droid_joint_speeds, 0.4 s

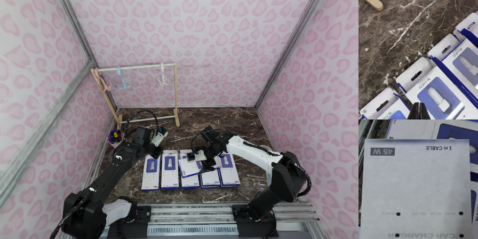R joints 39 92 68 -53 -28 -64, 206 -38 120, -14 49 -86, 96 27 0, 89. L joints -19 68 51 -37 18 14, 277 155 165, 44 -47 -76, -65 -75 9, 0. Camera -119 65 876, 64 -1 -77, -1 -100 0

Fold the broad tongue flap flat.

[0.00, -0.01, -0.01, 0.01, -0.01, 0.00, 0.11, 0.01, 0.00, 0.01, 0.00, 0.04, -0.01, 1.00]
